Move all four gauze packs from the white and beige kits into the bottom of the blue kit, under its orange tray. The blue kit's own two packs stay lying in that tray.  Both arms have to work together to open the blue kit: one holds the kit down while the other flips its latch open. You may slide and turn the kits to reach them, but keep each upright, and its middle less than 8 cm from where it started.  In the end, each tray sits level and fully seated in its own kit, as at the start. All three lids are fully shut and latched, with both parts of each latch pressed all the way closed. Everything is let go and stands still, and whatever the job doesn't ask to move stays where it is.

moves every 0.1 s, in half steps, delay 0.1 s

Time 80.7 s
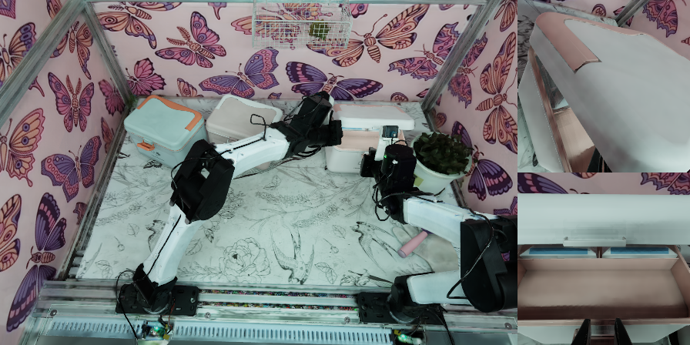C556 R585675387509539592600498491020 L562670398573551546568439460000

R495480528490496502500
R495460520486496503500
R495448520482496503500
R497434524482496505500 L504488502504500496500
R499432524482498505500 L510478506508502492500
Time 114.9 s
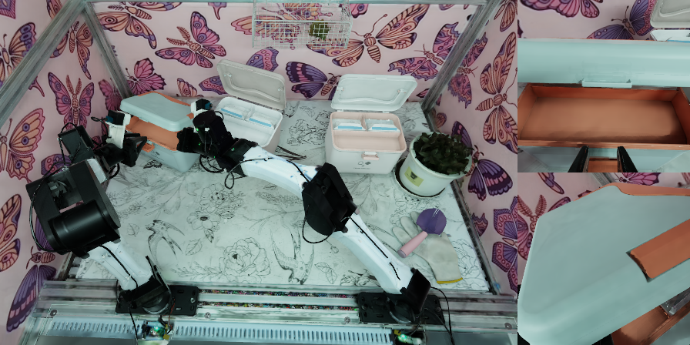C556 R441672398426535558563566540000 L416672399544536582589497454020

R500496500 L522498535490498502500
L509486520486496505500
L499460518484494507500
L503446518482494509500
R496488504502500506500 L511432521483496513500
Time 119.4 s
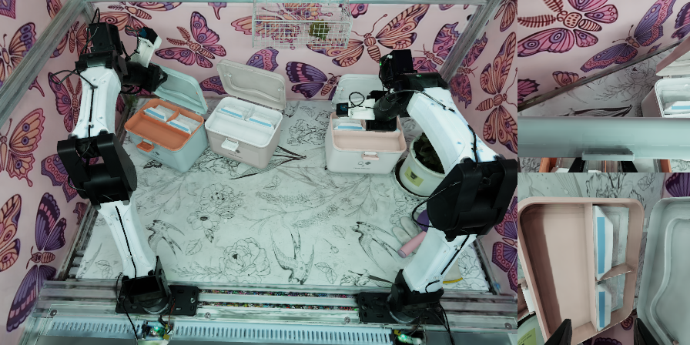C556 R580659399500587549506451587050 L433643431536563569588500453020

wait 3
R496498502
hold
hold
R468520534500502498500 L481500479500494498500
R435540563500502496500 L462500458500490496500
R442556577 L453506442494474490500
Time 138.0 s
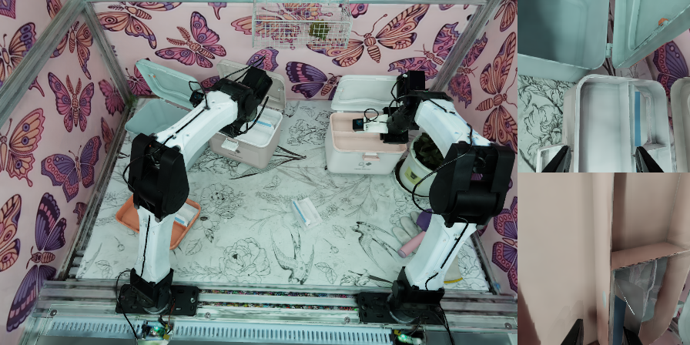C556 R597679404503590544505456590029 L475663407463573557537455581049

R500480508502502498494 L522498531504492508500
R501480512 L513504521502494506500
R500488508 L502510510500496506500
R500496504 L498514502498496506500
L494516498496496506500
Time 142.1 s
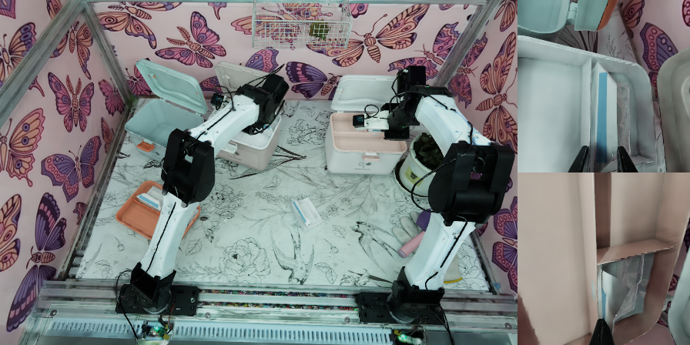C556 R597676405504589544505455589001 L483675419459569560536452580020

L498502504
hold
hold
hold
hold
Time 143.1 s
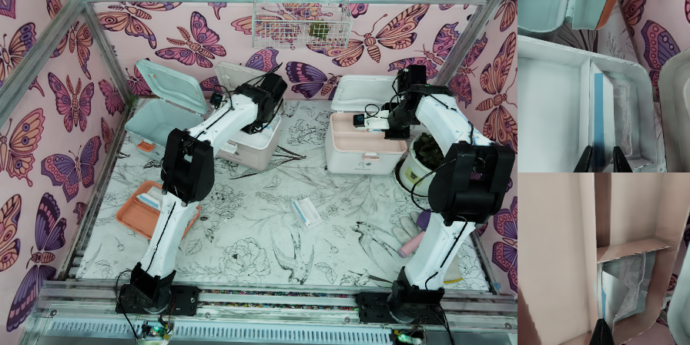C556 R597674405504590544506456590001 L482675420460570559535452580014

R498380466518502501500 L500500498500500500486
R497358442524502501500
R496356414526506501500
R493374396522510503500
R490436370508514506500
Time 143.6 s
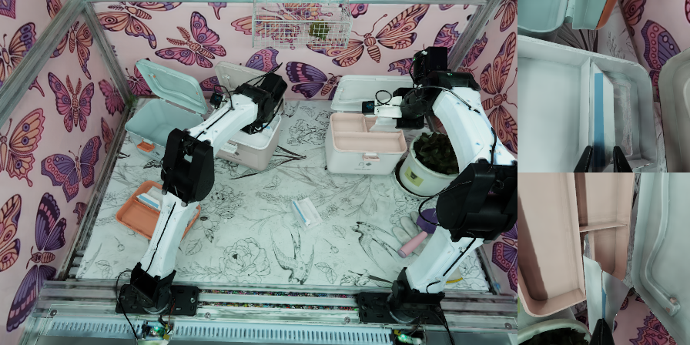C556 R597653398505584554506446584001 L482675420460570559535452580014

R487484356494518506500
R486512344488520507500
R486512344488522507500
R488506344490522506500
R490504346492524506500
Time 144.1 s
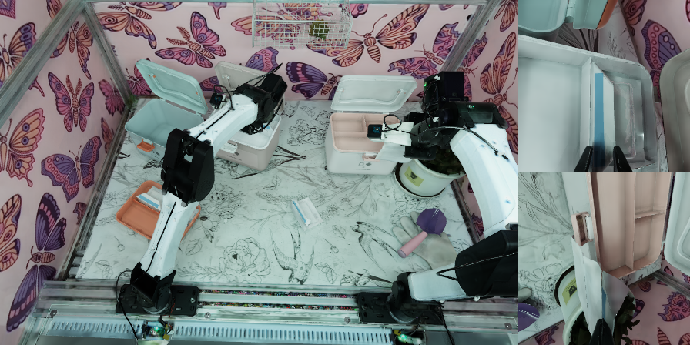C556 R594651370508586551515449585001 L482676420460570559535452580014

R492512342490530508500
R494520340489536511500
R494528340485548515500
R494534340481558519500
R490544346473570525500
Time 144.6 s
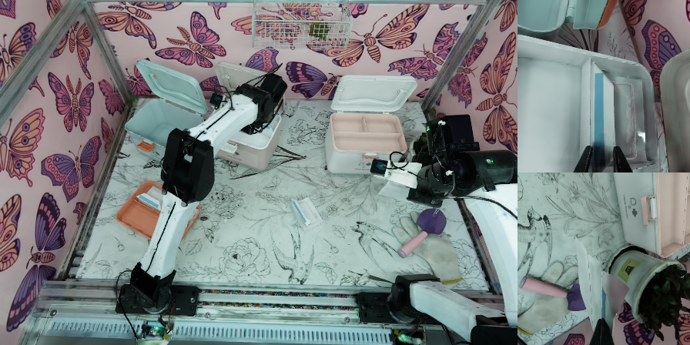C556 R591654340510589545532454583000 L482676420460570559536452580014

R489552350469580528500
R481558363465580530500
R478560373467578530500
R475554407471574529500
R469548439475570527500
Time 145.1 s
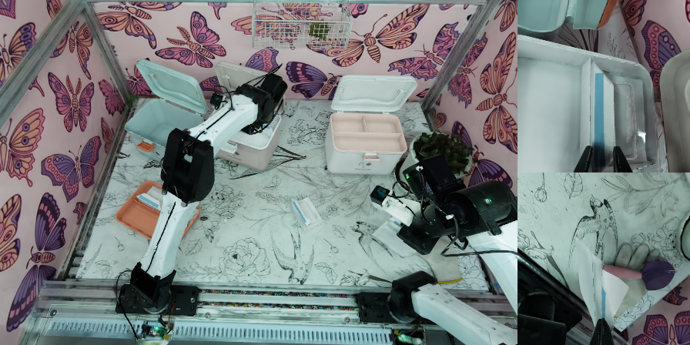C556 R585664316509596526566475571000 L482676420460569559536452580014

R455540488481556525500
R443536521485542521500
R435530561487538519500
R428524590487536517500
R425520608491536516500
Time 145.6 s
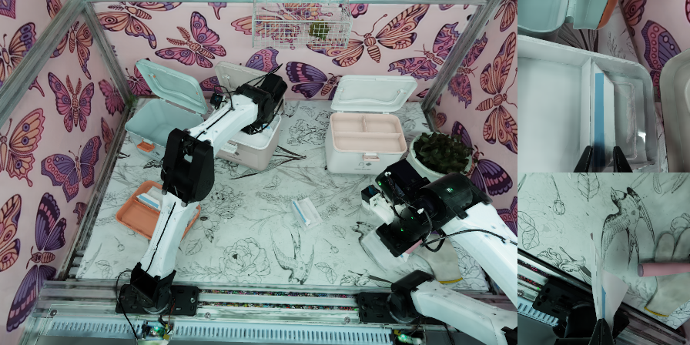C556 R577673316505600508585491551001 L482676420460569559536452580014

R424512620499536516500
R426516586507528516500
R428522550509520514500
R430532507507514512500
R429544485502512510500
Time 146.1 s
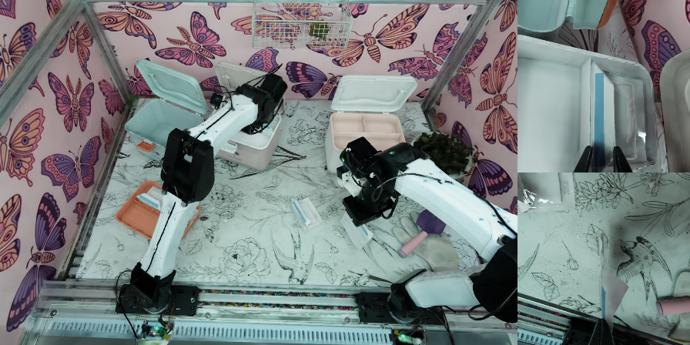C556 R564680332502600503592497538001 L482676420460569559536452580014

R431550473500510506500
R429548473500508506500
R429544477502506506500
R435552477500506504500
R445548483500506504500
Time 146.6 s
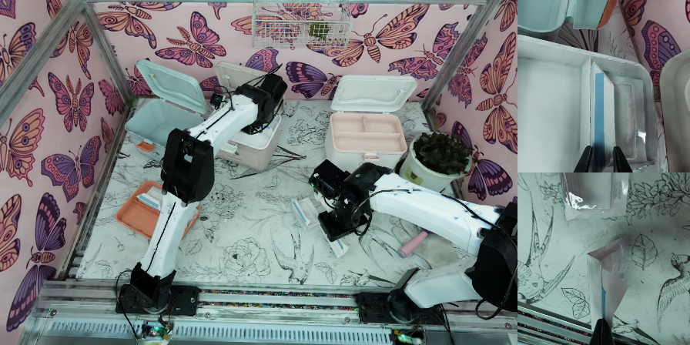C556 R550691326500600502592499540001 L482676420460569559536452580014

R451546486502504506500
R471544487500504502500
R487544485496504498500
R496526490
R498512494
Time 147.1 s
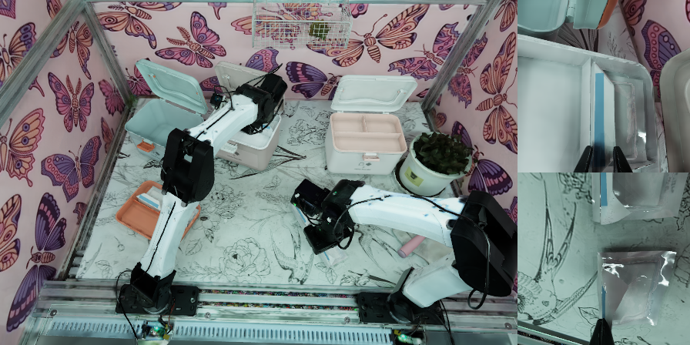C556 R544701322501600501592499540001 L482676420460570559536452580014

R496500496
R498498496
R500498494
R502498494
R502498496
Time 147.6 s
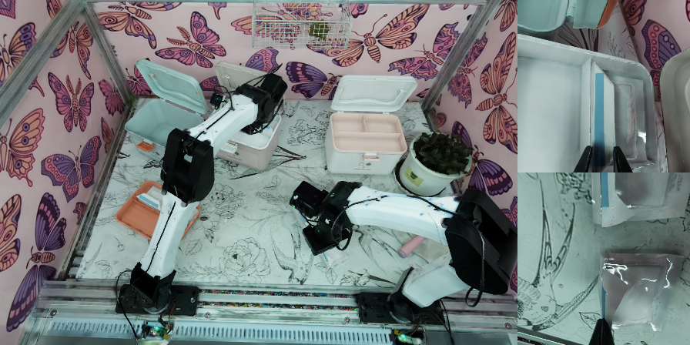C556 R543702322501600501592499539001 L482676420460570559536452580014

R502498496
R502498496
R502498496
hold
hold
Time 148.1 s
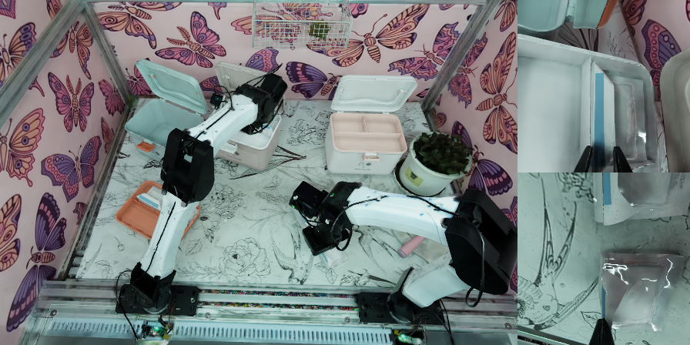C556 R543702322500600500592499538001 L482676420460570559536452580014

hold
hold
hold
hold
hold
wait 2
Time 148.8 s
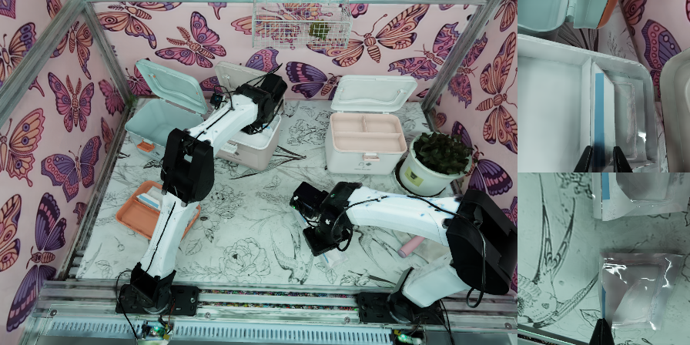C556 R543701322501600500592499538001 L482676420460570559535452580014

hold
R500500502502500500520 L500500500500500500507
R500500502502500500520
R500500502502500500514
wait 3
R515500489494500494520
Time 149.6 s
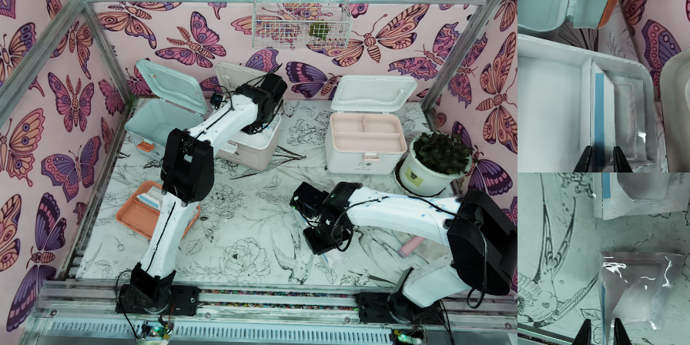C556 R543701321501600500592499538020 L482676420460570559535452580015

R531500476489500487520
R527462483493494488511
R520426495498488490500
R515396525510478494500
R519388551520468495500
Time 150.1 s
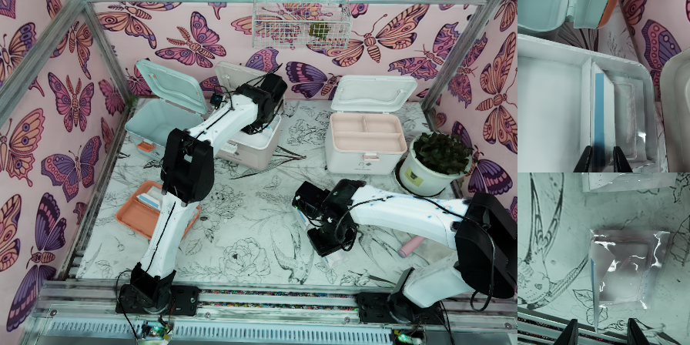C556 R546696320504600498591497540040 L482676420460570559535452580015

R547402568525460487500
R572414581527458481500
R581416590529454477500
R579414596531450476500
R575412598533448478500
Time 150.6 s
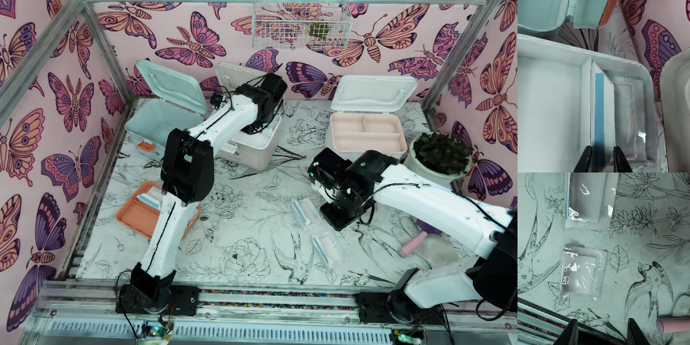C556 R554678334507599515582486556040 L482676420460570559535452580015

R575412600535446478500
R573410601535446478500
R569408605537446480500
R563406609539450480500
R562406611541452482500
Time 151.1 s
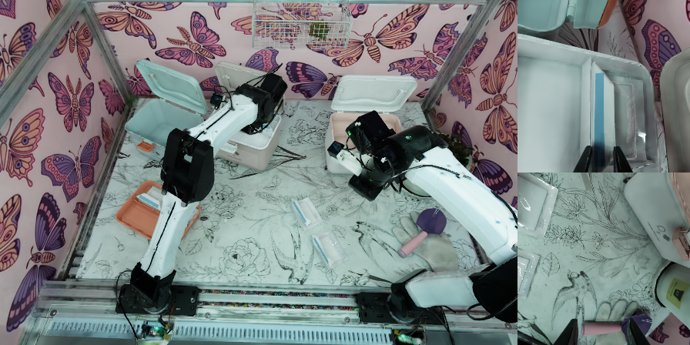C556 R569663351510593535564467570040 L482676420460570559535452580015

R556412615537458482500
R552418620535464484500 L500498500
R539428632529468487508
R529442641523470489508 L500496500
R521450649520470491511 L498496500
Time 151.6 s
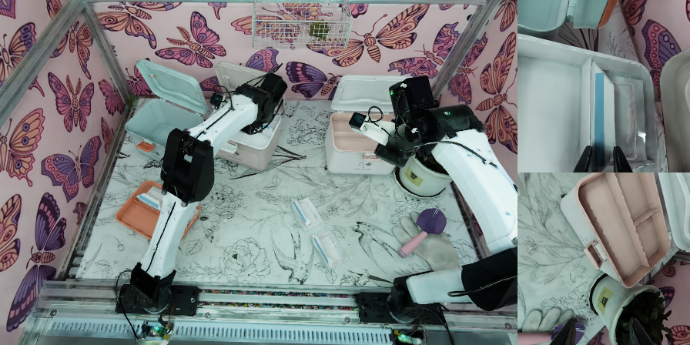C556 R583649371511584553547449572046 L482676420460570559535452580015

R517452647520472491507 L500496500
R517452647520474493509 L500494500
R517454645520476493506 L500494500
R519458635518480495509 L500492500
R518464623518484495507 L500492500
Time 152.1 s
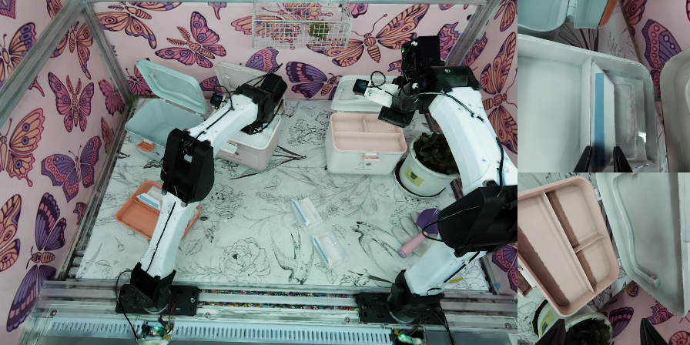C556 R587642397508579560536441573061 L482676420460570559535452580015

R515472595514488497500 L500492502
R512478574512490497500 L500492504
R508488546508492500500 L500492504
R505494528504494500500 L500492506
R503500518 L500494506
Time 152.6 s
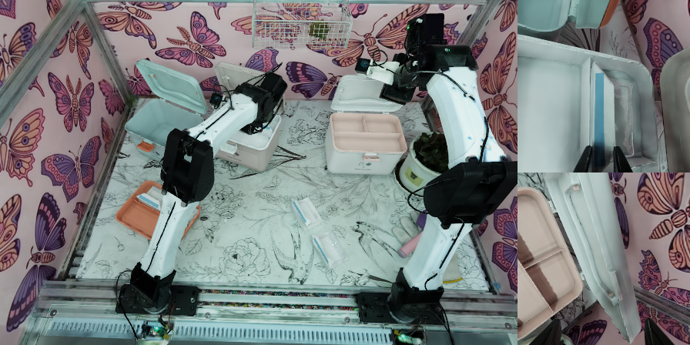C556 R590637411506575566531435570066 L482675419460571558536453581015

R503500520 L500496506
R503502520 L500498506
R503502520 L500498506
R503502518 L500500506
R503500512 L498500504
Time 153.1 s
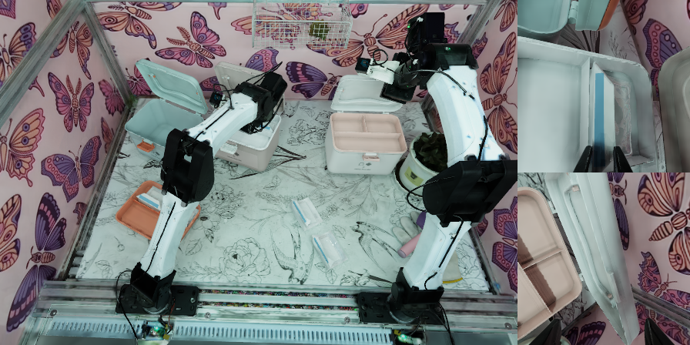C556 R590637412505575566530436571066 L482675419460571558536453581015

R500494510
R500492506
R500494506
hold
hold
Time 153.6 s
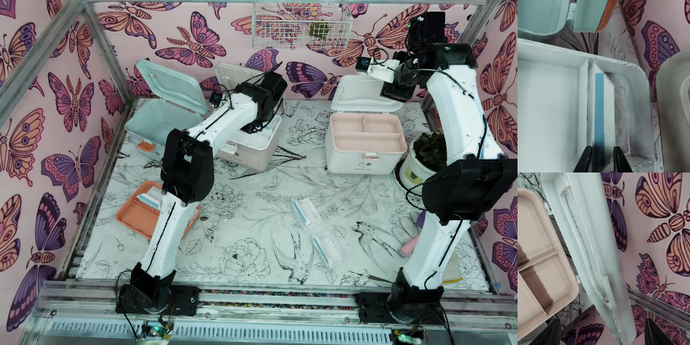C556 R590637414505574567530435570066 L482674419460570559536453581015

L500504500
L500504500
L500504500
L500504498
L500504498
L500504500
L500504500
L500504498
L498504498
L500504498
L500504498
L500504500
R505514526502502500500 L500504500498500502490
R511528554
R511536560
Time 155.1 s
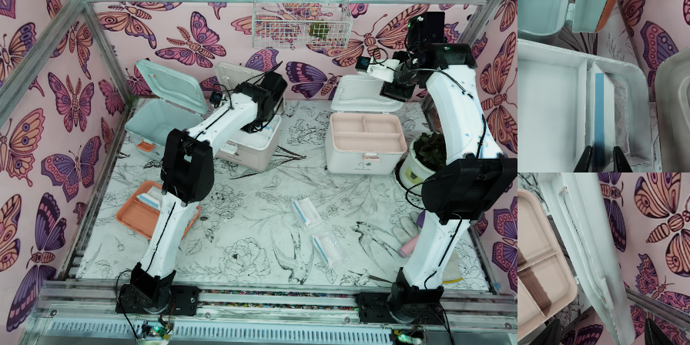C556 R590637415505574567530435570066 L482674420460570559535452580014

R508534548
R503526528
R499510522
R499502522506500502483
R499504520506500500483
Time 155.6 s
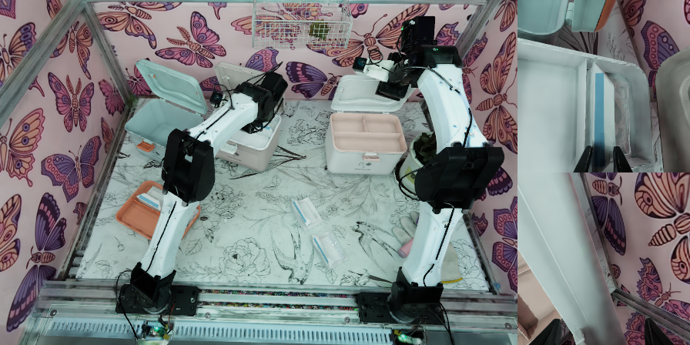C556 R592644423506574567531435569062 L482675420459570559536453581014

R498504506504500500486
R498494490506500502495
R496492468508500500500
R495480446510500502500
R495464436520500501500
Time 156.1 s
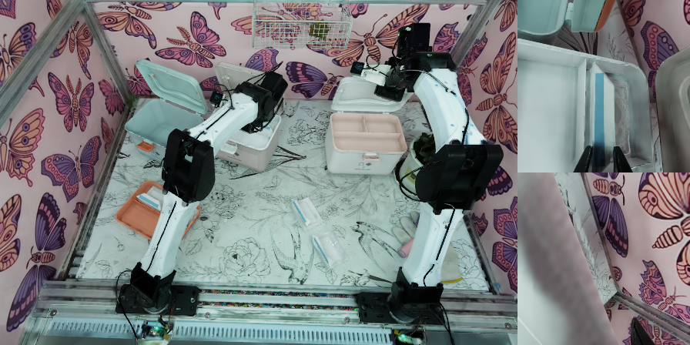C556 R592649423506574567531435569045 L482674420459570559536453580014

R495454442528500501500
R493462448536500500500
R494470456540500500500
R494482460542500500500
R494482464546500498500
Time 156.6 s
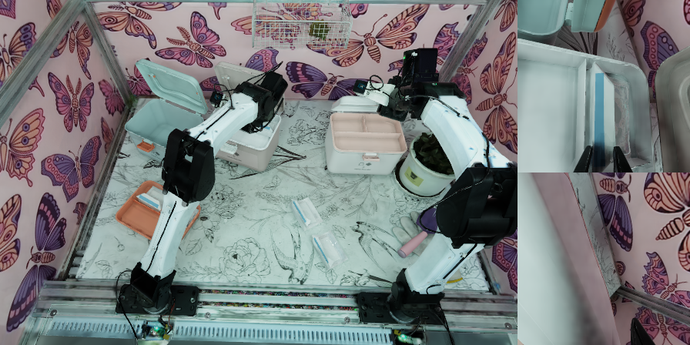C556 R591651410506567574530428563045 L482674420459570559536453580014

R494480468548500498500
R497478470550500498500
R499476474552502497500
R499478474552502497500
R497478478552502497500
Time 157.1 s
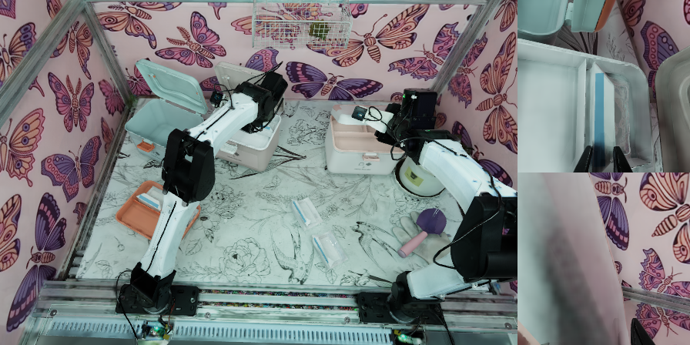C556 R591659401506553584530418549045 L482675420459570559536453580014

R497476480552500495500
R495476482552500495500
R495474482550502496500
R495484482544502498500
R495492482538502498500
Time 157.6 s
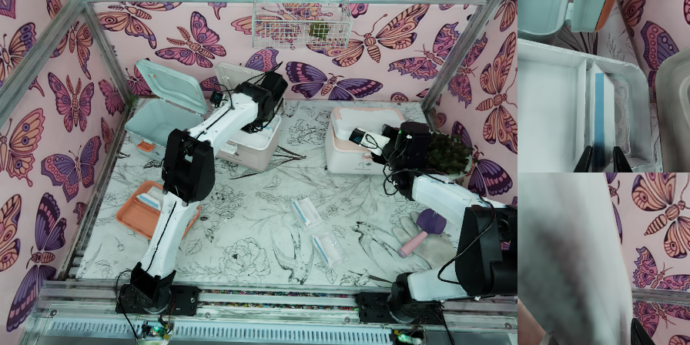C556 R591667395506537593529411534045 L482675420459570559536453580014

R497502482528500499500
R497514484518502497500
R497506478512502497500
R497494470510502498500
R496496460
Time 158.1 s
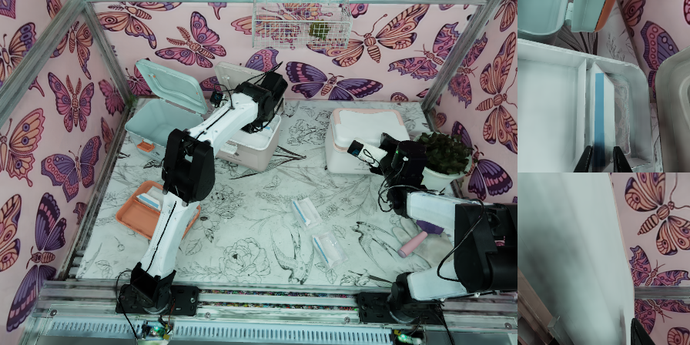C556 R591671392506528596529408525045 L482675420459570559536453580014

R496496452
R496492452
R496488454504500500500
R496486468
R497490478
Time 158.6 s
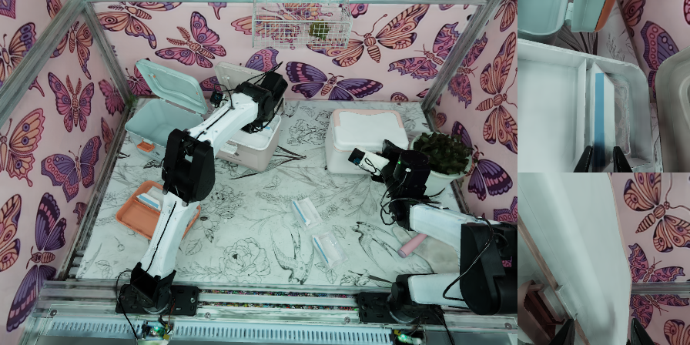C556 R590670385506526596528407523045 L482675420459570559536453580014

R497502486
R497506486
R497506486
R497506486
R498502490
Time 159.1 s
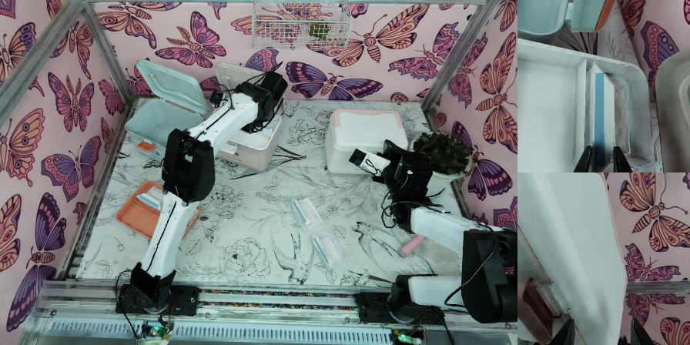C556 R590669384506525597528407523045 L482675420459570559536453580014

R498498494
hold
hold
hold
hold
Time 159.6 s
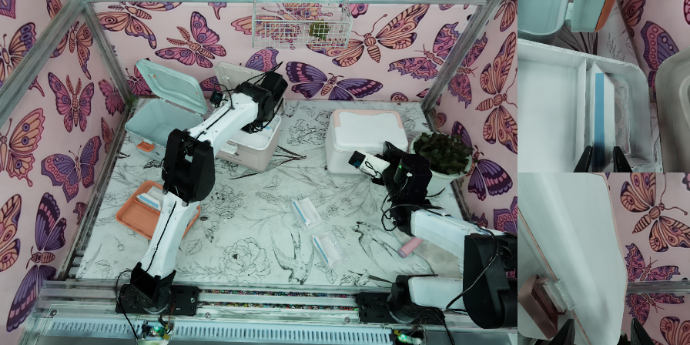C556 R589669383506525597528407522045 L482675420459570559536453580014

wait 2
R498502498502512544500 L498482496
R494504496504524586500 L496466494
R490506496505528606507 L496446492504500498490
R490504496505530610507 L494438490506500498490
R492504494505530608508 L491430484510500496490
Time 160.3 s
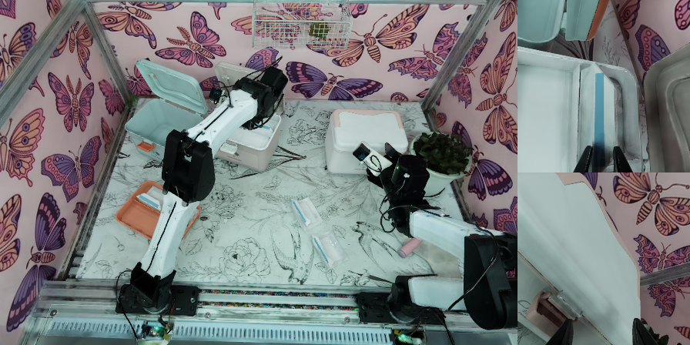C556 R588670382507526596560422517050 L482670420460569560535451580014

R490506494505528608505 L491412482516498493490
R490504494507528606507 L487390471520500491490
R488502497507528606500 L480372457521500489490
R486480503516522591506 L471376443519504489490
R486462507524518579500 L467388440517506489490
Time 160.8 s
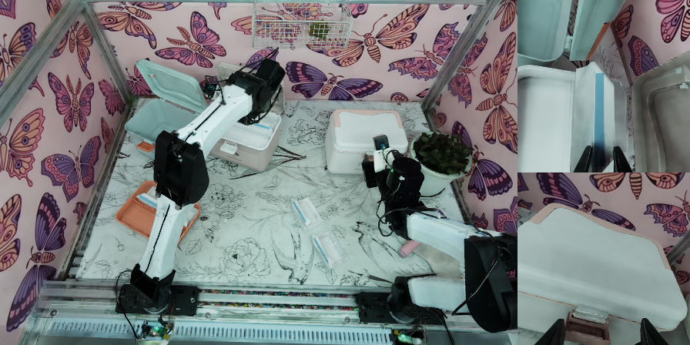C556 R585672381506528596596472502061 L480660416461567563534447578014

R492476508527512555500 L459408440511508489490
R498496508526508535500 L459420444509510490490
R502524508519504519500 L451434444505510488490
R500532506516502509500 L441442441501512488490
R500528508518502505500 L433446439499512488490
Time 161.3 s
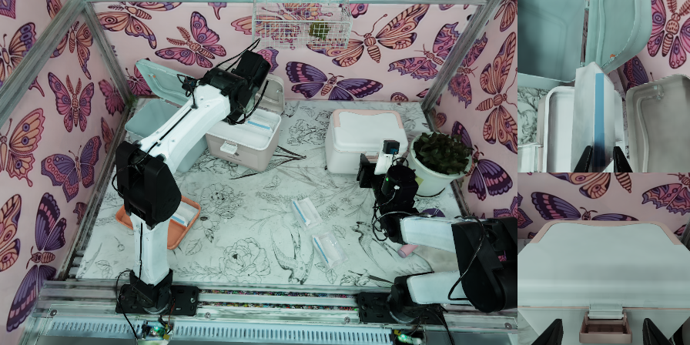C556 R583677380506523597600500494064 L471646404465566567536444574014

R500528508516500501500 L433446439499512486490
R500534504510500500500 L439448437499514486490
R502536502506500500500 L441454437497516488490
R500518504506500500487 L441460433495518488490
R500502506506500500487 L441462431495518488490
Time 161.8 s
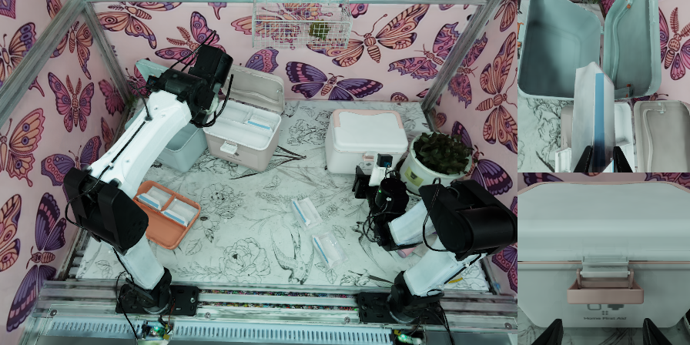C556 R583690380506525597600501494061 L457637393471569567536443574014

R500494506504500498466 L443462431495518488490
R500504504498500498473 L447462433495520488490
R500514504490500498486 L451466438497520488490
R502520504482500497500 L453470444497520488490
R502506504482500499500 L454474458502518490490
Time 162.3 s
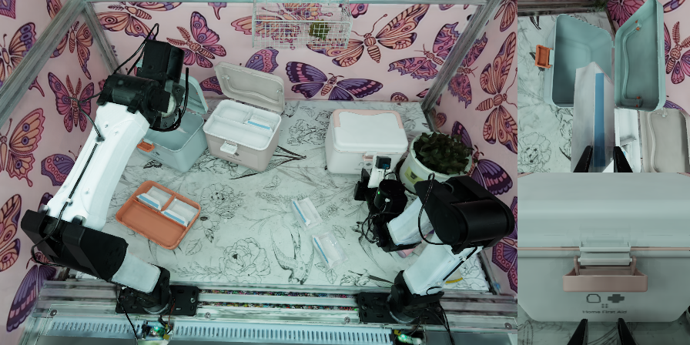C556 R584692379506528596600500494025 L442629383478571567538443573014

R500488508482500499500 L457474472504518490490
R500484506480500499500 L462486492506516490490
R502490504476500499500 L466496508506516492490
R502494498474500499500 L471506527508516492490
R502496496472500499500 L472510541512514491490
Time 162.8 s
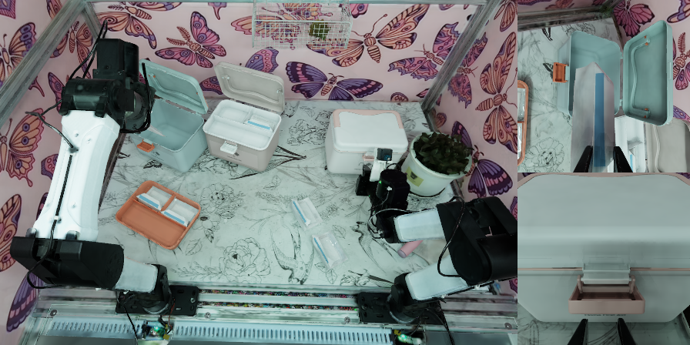C556 R583687380506535593600500493024 L429628380482573566538443573014

R500488496474498499500 L475522561512514493490
R500482498476498501500 L478534573510514494490
R500470508482498501500 L478538581510514494490
R499460514488498503500 L476536583512512493490
R500482506484498501500 L474534581512512493490
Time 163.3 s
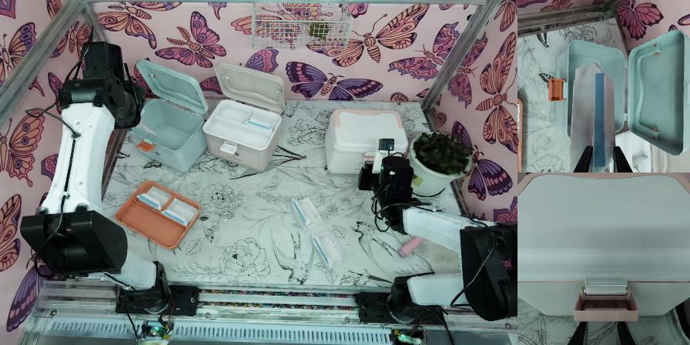C556 R583682379507546589600499493024 L421637390485575564538444574014

R502506494480498501500 L474534581512510493490
R502506494480498501538 L478532573510510494490
R500492502482498503538 L481526565510508494490
R499470512492500502520 L486508551512508495490
R499464516 L490492541514506495490
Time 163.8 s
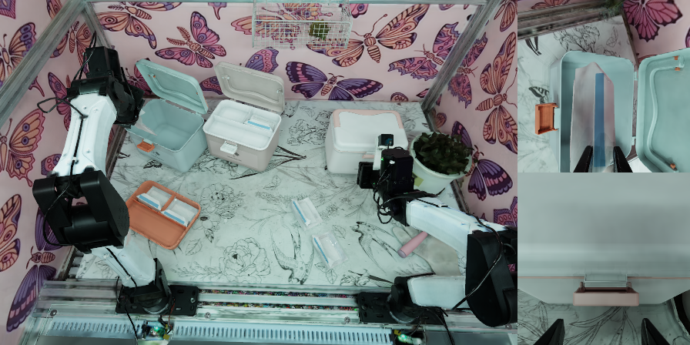C556 R583682378506556583600499493061 L415650401489578561538447576014

R500476510 L495474530516506497490
R500482508 L501468524518504497490
R500482510 L503468520516504497490
R499478512 L503470516516504497490
R499476514 L505472516514504497490
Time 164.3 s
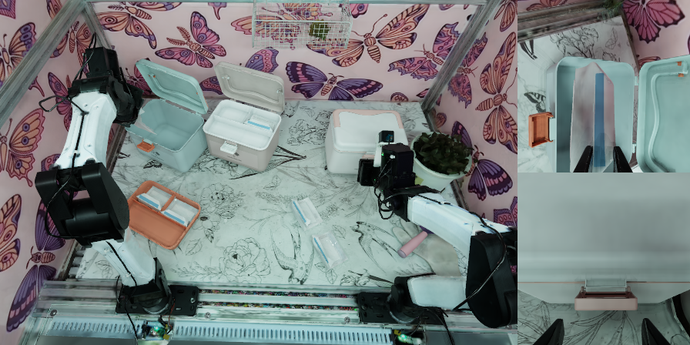C556 R583682378506558581600499493062 L413651404489578561538446575014

R499474514504498502500 L505472514514504497490
R499478512 L503476512512504497490
R500488508 L500478508510502498490
L500482504506502500490
L502486500
